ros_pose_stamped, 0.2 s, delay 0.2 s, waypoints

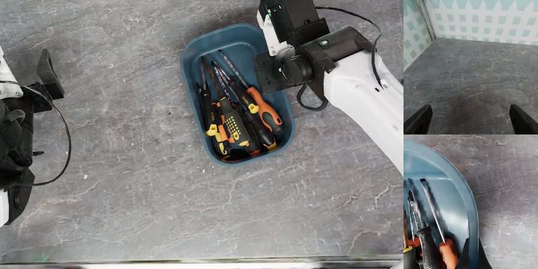R 389 -130 57, 23 15 -96, 29 -96 -8, 4. L 393 315 103, 92 18 -34, 18 -98 -3, 94. Camera 159 -1 777, 16 0 -99, -1 -100 0
right_pose: {position: {x: 0.3891, y: -0.1303, z: 0.0567}, orientation: {x: -0.981, y: -0.139, z: -0.127, w: 0.057}}
right_gripper: {position: 0.0039}
left_pose: {position: {x: 0.3926, y: 0.3148, z: 0.1031}, orientation: {x: -0.815, y: -0.066, z: -0.572, w: 0.065}}
left_gripper: {position: 0.0938}

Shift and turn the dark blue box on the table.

right_pose: {position: {x: 0.3608, y: -0.1249, z: 0.0546}, orientation: {x: -0.988, y: -0.061, z: -0.135, w: 0.050}}
right_gripper: {position: 0.0000}
left_pose: {position: {x: 0.3926, y: 0.3148, z: 0.1032}, orientation: {x: -0.815, y: -0.066, z: -0.572, w: 0.065}}
